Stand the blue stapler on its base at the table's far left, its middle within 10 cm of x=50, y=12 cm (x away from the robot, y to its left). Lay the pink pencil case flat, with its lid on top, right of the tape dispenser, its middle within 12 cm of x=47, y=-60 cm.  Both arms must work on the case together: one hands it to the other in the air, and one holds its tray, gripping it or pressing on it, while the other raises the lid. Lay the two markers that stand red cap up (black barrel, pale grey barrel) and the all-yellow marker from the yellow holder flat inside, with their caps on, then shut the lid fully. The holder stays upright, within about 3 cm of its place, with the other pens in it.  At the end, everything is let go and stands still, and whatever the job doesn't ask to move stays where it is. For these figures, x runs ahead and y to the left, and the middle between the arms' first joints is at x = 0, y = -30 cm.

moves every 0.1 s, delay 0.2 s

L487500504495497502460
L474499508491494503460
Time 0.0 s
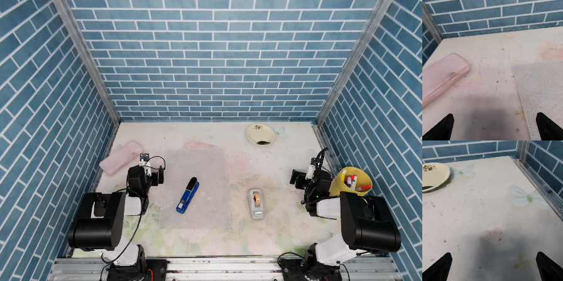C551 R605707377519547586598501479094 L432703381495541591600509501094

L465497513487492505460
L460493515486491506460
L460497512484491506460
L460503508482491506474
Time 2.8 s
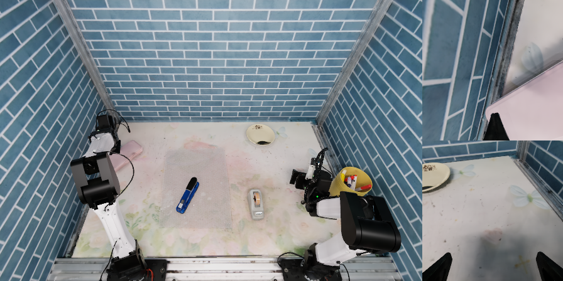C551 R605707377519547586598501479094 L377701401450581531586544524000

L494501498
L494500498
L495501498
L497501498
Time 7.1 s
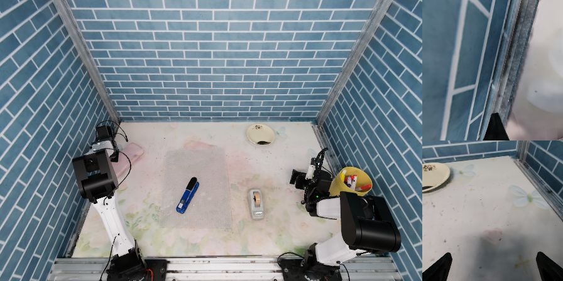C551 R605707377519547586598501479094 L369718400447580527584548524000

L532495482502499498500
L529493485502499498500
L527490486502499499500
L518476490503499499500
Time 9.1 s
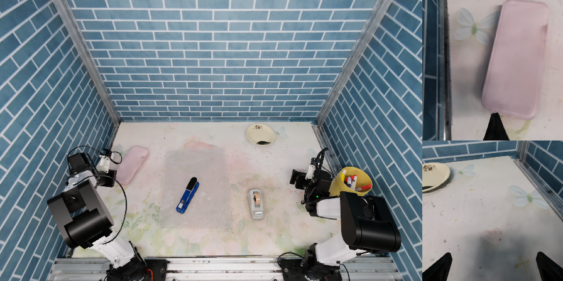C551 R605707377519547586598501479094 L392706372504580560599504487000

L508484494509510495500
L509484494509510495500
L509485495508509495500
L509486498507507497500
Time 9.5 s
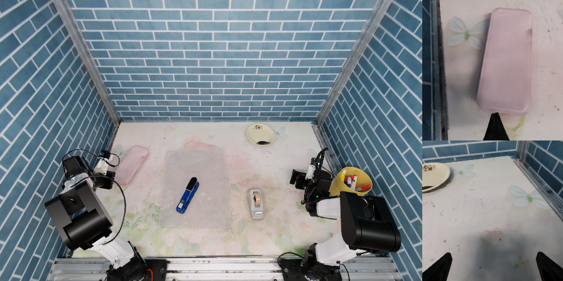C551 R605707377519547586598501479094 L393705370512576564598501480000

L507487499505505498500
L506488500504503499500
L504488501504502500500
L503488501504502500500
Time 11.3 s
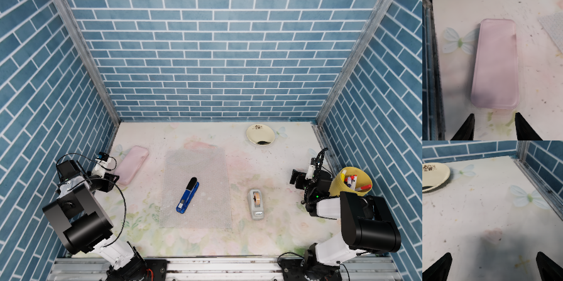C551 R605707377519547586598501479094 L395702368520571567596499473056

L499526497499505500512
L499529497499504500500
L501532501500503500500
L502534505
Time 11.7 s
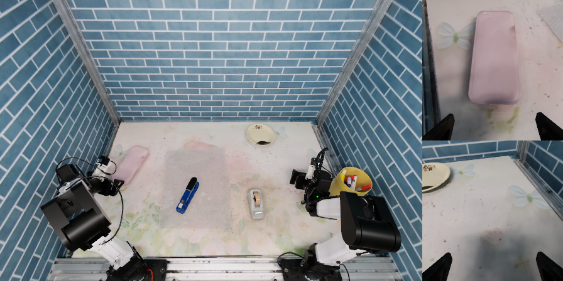C551 R605707377519547586598501479094 L395707366523571566595499469093

L502528513
L503520519
L504512522
L505509523
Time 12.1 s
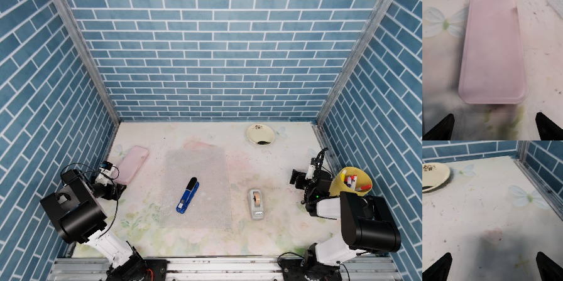C551 R605707377519547586598501479094 L395715366524572565595498468093

L503508522
L500507522
L497506518
L497505517499497501500
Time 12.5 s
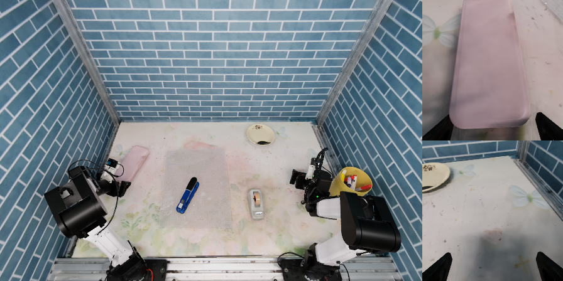C551 R605707377519547586598501479094 L398717372526571566594498465093

L497506515499497501500
L498506516
L497506513
L497506513
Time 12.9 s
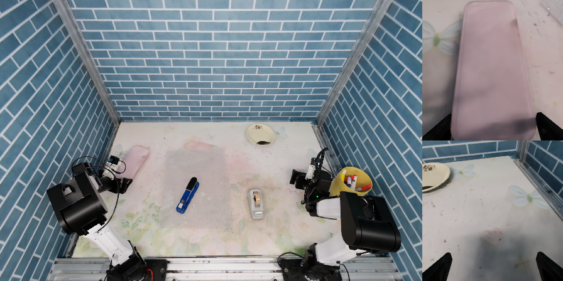C551 R605707377519547586598501479094 L399716375526570566594498466093

L497506513
L498506515
L498506515
L497506512
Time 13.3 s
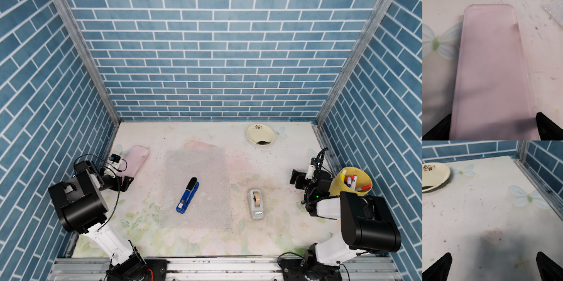C551 R605707377519547586598501479094 L400717377526570566594498466093

L495506509
L495506507
L495506507
L495506507
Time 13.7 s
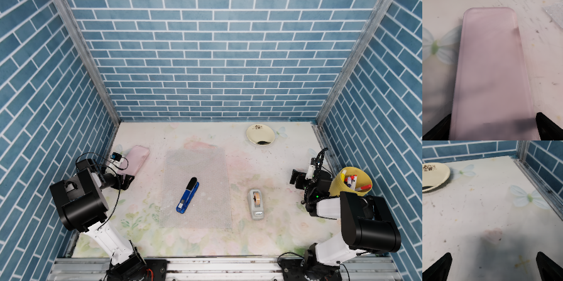C551 R605707377519547586598501479094 L401716379526570566594498466093

L495506507
L496505506
L498503504
L499501502
hold
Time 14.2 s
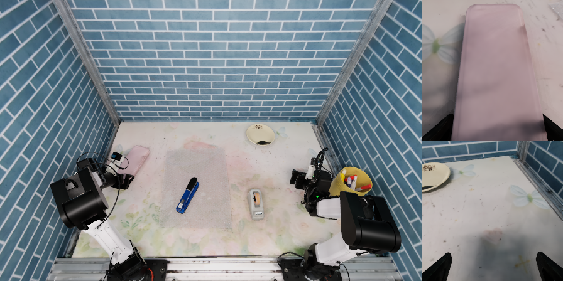C551 R605707377519547586598501479094 L400718380524571566594498467093

hold
hold
hold
L500500500500501500492
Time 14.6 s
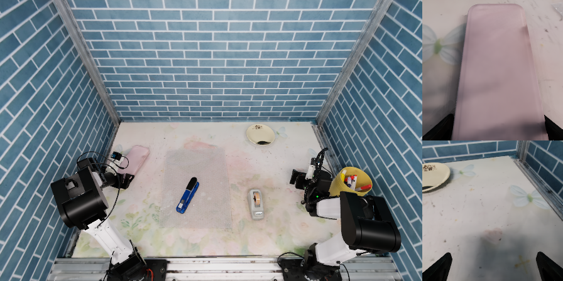C551 R605707377519547586598501479094 L399718381523571566595499468093

L500500500500501500492
L500500500500501500484
L501501499499500500484
L501500499499500500484
L501500499500500500492
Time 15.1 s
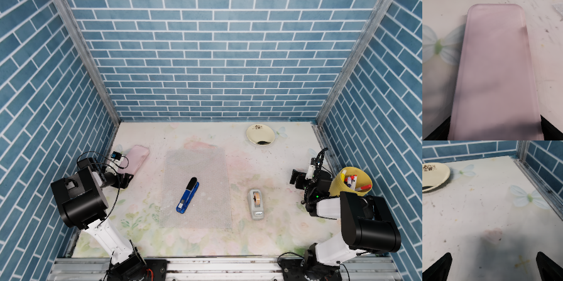C551 R605707377519547586598501479094 L399718381523571566595499468086

L501501499500500500492
L501500499499500500492
hold
hold
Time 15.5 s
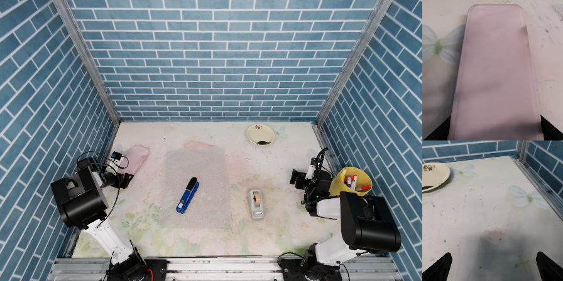C551 R605707377519547586598501479094 L399718381523571566595499468086

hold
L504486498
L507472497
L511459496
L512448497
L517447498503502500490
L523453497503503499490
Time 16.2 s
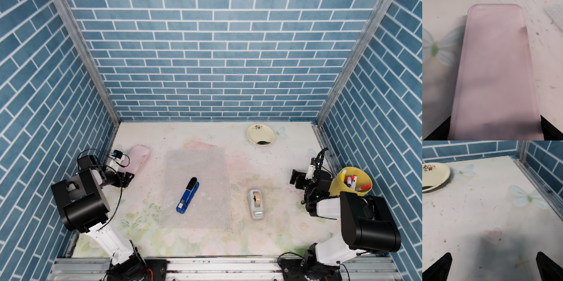C551 R605707377519547586598501479094 L402713380524573564594498467086

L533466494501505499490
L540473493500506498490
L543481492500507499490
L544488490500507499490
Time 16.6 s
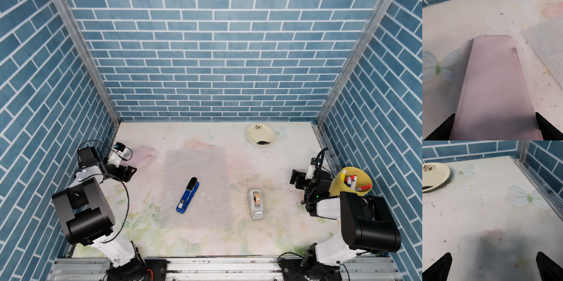C551 R605707377519547586598501479094 L410700380526572564593500462085

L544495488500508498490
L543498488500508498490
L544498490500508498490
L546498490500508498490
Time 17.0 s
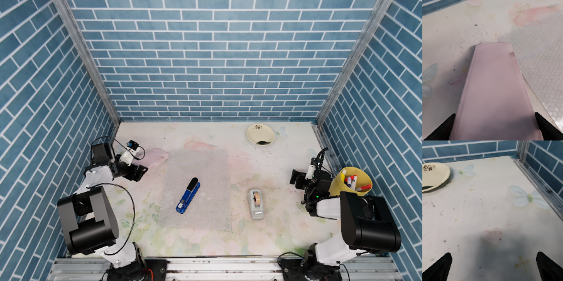C551 R605707377519547586598501479094 L424697378532572561588500453085

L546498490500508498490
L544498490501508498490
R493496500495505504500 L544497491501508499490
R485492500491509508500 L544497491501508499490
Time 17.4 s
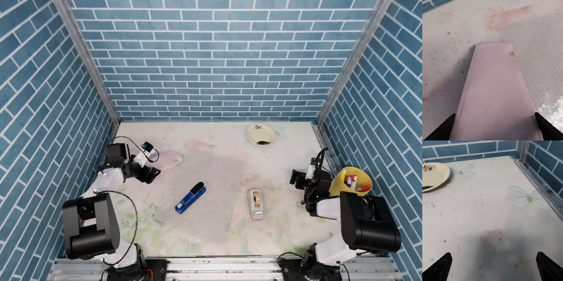C551 R605707377519547586598501479094 L438697376539572557583500444085

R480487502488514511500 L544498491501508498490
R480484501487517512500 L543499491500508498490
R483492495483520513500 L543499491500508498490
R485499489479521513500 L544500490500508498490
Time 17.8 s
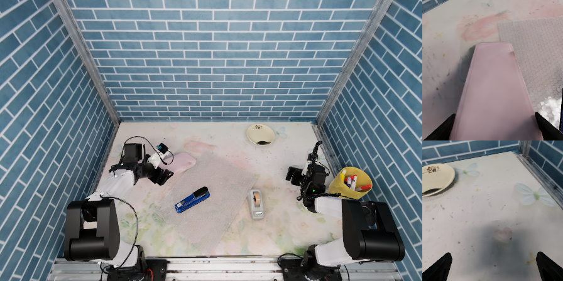C551 R600705378519552583597504475094 L451696374544572553577500436085

R486500487478522513500 L542500492501507499490
R485498487479522513500 L541500493501507499490
R485500486478522512500 L541500495501507499490
R484503484477521512500 L540500497501507499490
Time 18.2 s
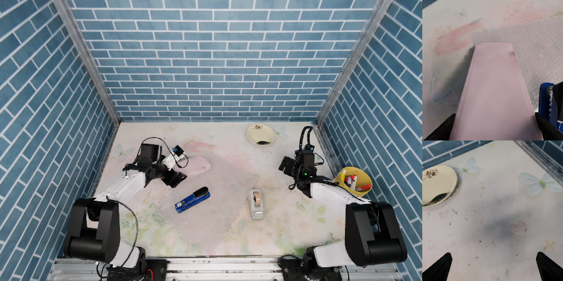C551 R591698381522566571590514459094 L468696371551572546568500426085

R484501483478521511500 L541500499501506499490
R483498483478520511500 L542499499500507499490
R482496482479520511500 L542499498500507499490
R482496483479520511500 L542499498500507498490
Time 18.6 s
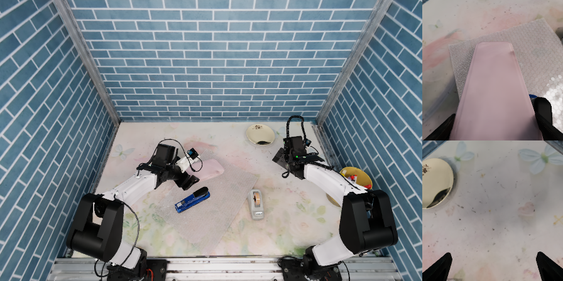C551 R584695382522580555579518442094 L483696368556572541559500420085

R480496481478519512500 L542499498500507498490
R478496481478519512500 L543499498500507499490
R477495480477518512500 L544499499500507499490
R476494480477518512500 L543499498500507499490
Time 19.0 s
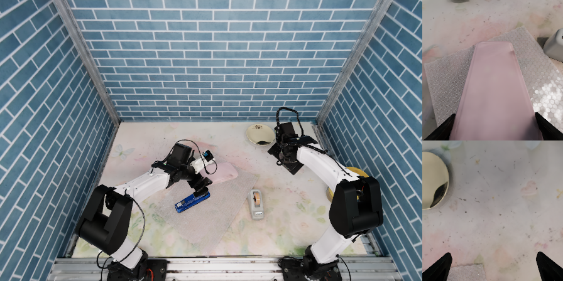C551 R577692382520590539566517426094 L497696366560572535551500414085

R478494479478517512500 L539499498500507499490
R481495478479515510500 L534499498500506499490
R484497477481513508500 L528499499500505499490
R489499479485509505500 L518499500
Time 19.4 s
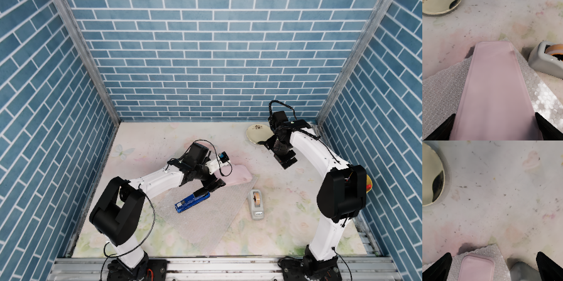C551 R570688383511597522551514415094 L511696365563572529542500409085

R491499480486507504500 L514499501500502499490
R492499483488506503500 L513499501
R492497487489506503500 L514499501500502499490
R493499487490505502500 L513499501
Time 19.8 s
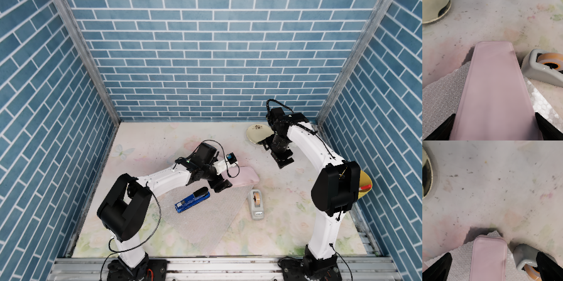C551 R566687381505599512542509410094 L517697364564572526537500407085

R494499487490504502500 L511499501
R494499487490504501500 L511499501500501499490
R494498488491504501500 L511499501
R494499488491504501500 L511499501500502499490
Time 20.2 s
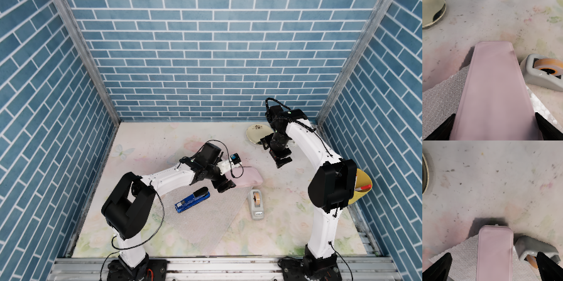C551 R564686381502600508537506408094 L521697363565572524535500406085

R496500487492502500500 L508499502
R498501488493501500500 L505498502
R499501488493501499500 L503498502
R500501489494501499500 L502498502
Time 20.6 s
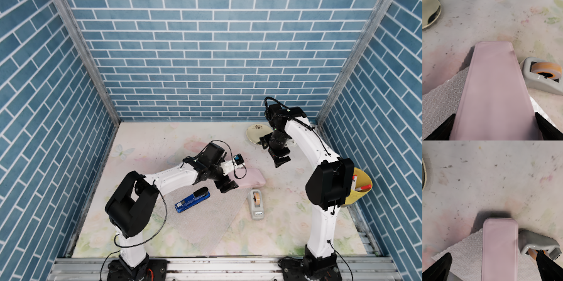C551 R563685381499600505535505406094 L523697363565573523534500406085

R500501490494500499500 L502497502
R500501491495500499500 L502498502
R500501493496500499500 L502498502
R500500496 L502497502
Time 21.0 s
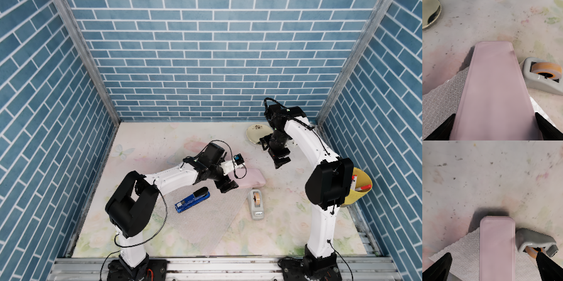C551 R562685380499600502534502406094 L523697363565573523534500406085

L502497502
L502498501
L502498501
L501497501
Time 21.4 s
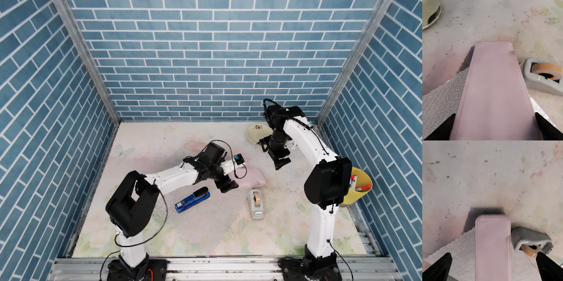C551 R562686378500600499534499406094 L524697363565573523534500406085

L501498501
L501498501
L501498501
L501498502
L501498502
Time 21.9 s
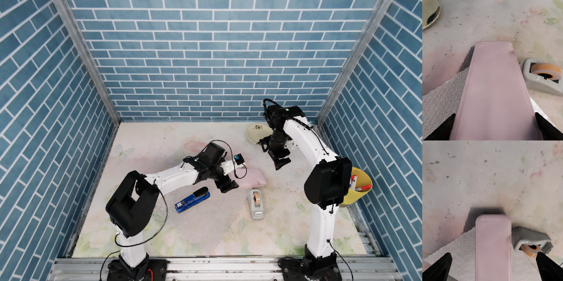C551 R562686378500600499534499406094 L524697363565572522533499406085

L501498501
hold
hold
hold
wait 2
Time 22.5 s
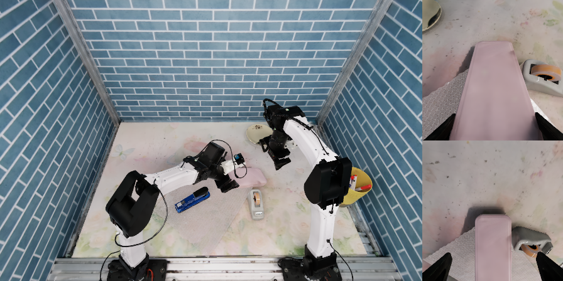C551 R562686378500600499534499406094 L524697363566572523533500406085

L500499500501499495490
L499497501503499491490
L499497499504500487490
L498494498505500485490
L499486501507499483490
L500478503509499481490
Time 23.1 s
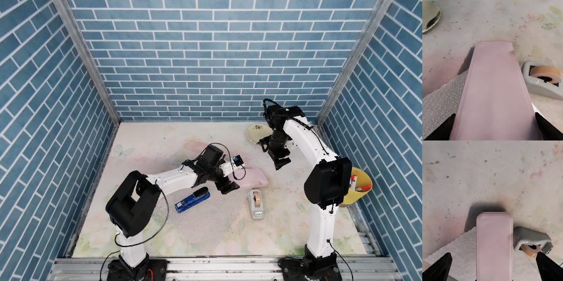C551 R562686378500600499534499406094 L524699363570567523533498406085

L501475503510499480490
L501475503511500480490
L501475503511500480490
L501475503511500480490
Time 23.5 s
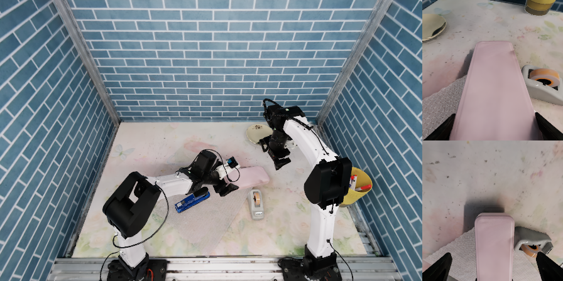C551 R562686378500600499534499406094 L524699363579556527534497406085

L501477502509500485490
L500482502506500490490
L499488501504500494490
L497494500502499497490
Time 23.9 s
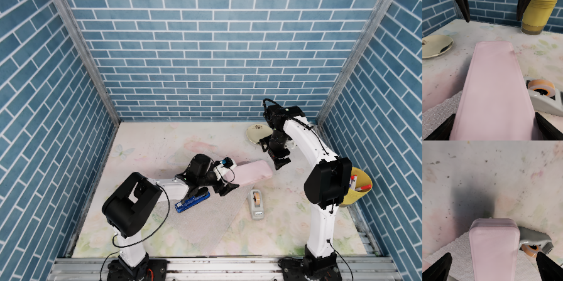C551 R562686378500600499534499406094 L525695363586541530534498406085

L496498499
L495500498
L496500499
L497498500
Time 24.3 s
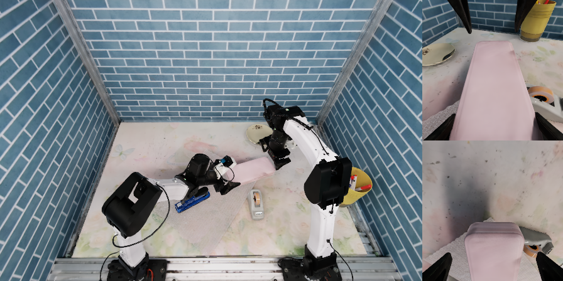C551 R562686378500600499534499406094 L525693364588537531534499406085

L499495501
L499495501
L500496501
L500497500
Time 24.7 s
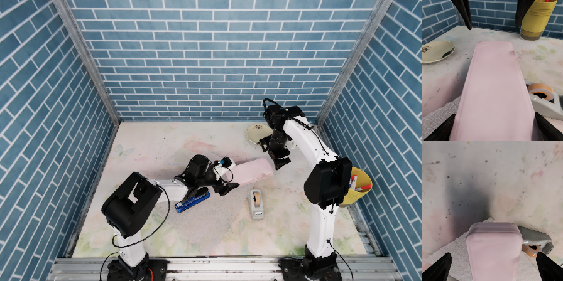C551 R562686378500600499534499406094 L524694363588537531534498406085

hold
hold
hold
hold
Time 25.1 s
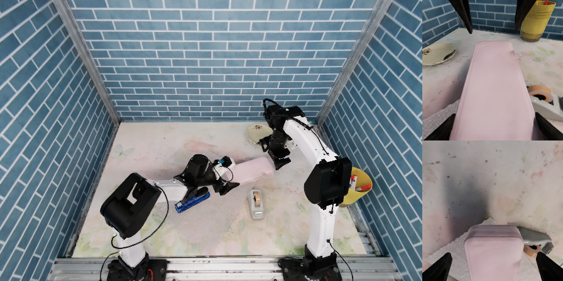C551 R562686378500600499534499406094 L524693364588536531534499406085

hold
hold
hold
R502505501
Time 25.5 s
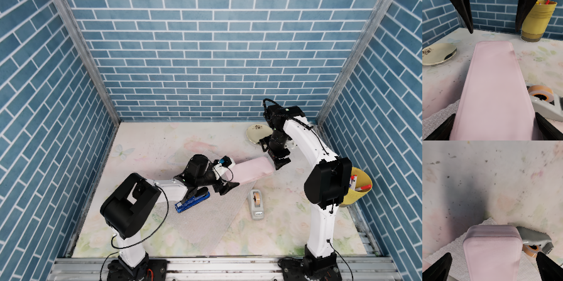C551 R562686378500600499534499406094 L524693364588536532535499406085

R505511502
R505517501
R504522499
R502521498
R500519499
R495516497
